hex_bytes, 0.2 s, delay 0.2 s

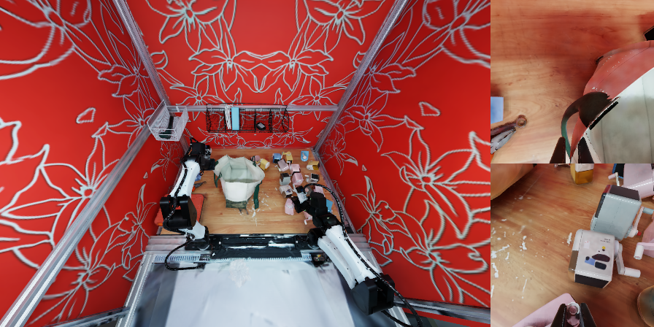R 299 784 373, -38 58 72, 89 0 46, 10. L -208 680 544, 16 83 53, 99 -14 -8, 10. Camera 879, 0 77 64, 100 -1 0

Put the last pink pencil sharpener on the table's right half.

7E88058088017EB8058D37F38017FE8047F78018DB
